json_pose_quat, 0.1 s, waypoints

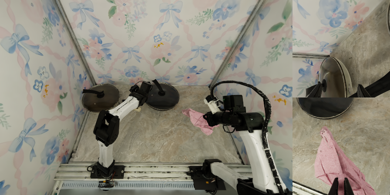R 232 -264 289, 53 19 -82, 34 -94 0, 9. L 500 163 208, 80 38 -47, -23 -53 -82, 54. Camera -118 78 882, 63 -1 -77, 1 -100 1
{"right": {"position": [0.232, -0.264, 0.289], "rotation": [0.052, -0.941, -0.162, -0.293], "gripper": 0.009}, "left": {"position": [0.500, 0.163, 0.208], "rotation": [0.374, -0.800, 0.307, -0.354], "gripper": 0.054}}

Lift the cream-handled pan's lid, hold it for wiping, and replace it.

{"right": {"position": [0.232, -0.265, 0.288], "rotation": [0.050, -0.940, -0.163, -0.296], "gripper": 0.000}, "left": {"position": [0.489, 0.218, 0.198], "rotation": [0.399, -0.814, 0.282, -0.314]}}
